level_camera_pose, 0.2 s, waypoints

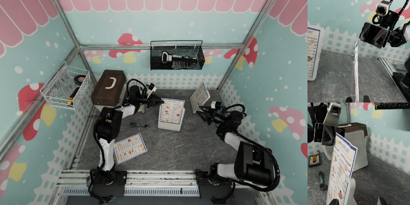R 282 632 447, -83 0 56, 56 2 83, 37. L 58 633 515, 99 0 -15, -14 -29 -95, 9. Camera 881, 0 78 62, 100 0 0
R571658362417500556556502583037 L514658379599500485486471405009

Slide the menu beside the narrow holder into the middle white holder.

R571658362417500556556502583038 L514660378599500485485472405003
